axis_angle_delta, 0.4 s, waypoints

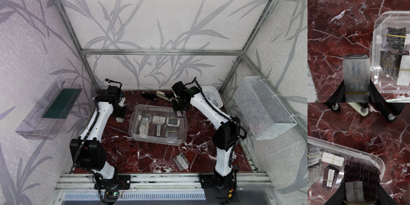R 402 -94 174, 32 7 -95, 14 -99 -3, 44. L 343 274 187, 30 -4 -95, -14 -99 0, 36. Camera -120 76 883, 63 -1 -77, -1 -100 1

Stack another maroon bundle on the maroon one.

right position: -8.5 11.5 -5.5; rotation: -0.06 0.09 -0.99 16.2; gripper: 0.0
left position: 0.0 0.0 0.0; gripper: 2.3
